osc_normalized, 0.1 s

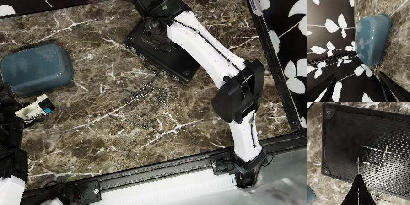R 463 -101 101, 26 -3 -96, -56 -82 -13, 2. L 341 371 155, 89 10 -45, -44 -4 -90, 92. Camera 126 -9 747, 19 -5 -98, -20 -98 1

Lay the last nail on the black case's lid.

[0.011, -0.026, -0.012, -0.003, 0.009, -0.035, 1.00, 0.000, 0.000, 0.000, 0.000, 0.000, 0.000, -1.00]
